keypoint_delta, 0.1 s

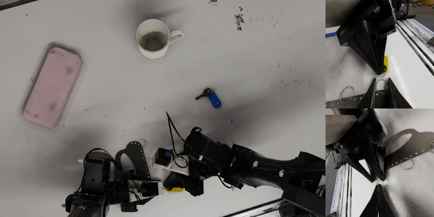R 16 1177 -16, -72 60 -35, 2 52 85, 1. L -18 1185 -26, 84 53 9, 10 1 -100, 25. Camera 1197, 0 99 15, 100 0 0

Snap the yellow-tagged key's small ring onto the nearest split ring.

R496503498500503505500498497 L500503497494505521498506472
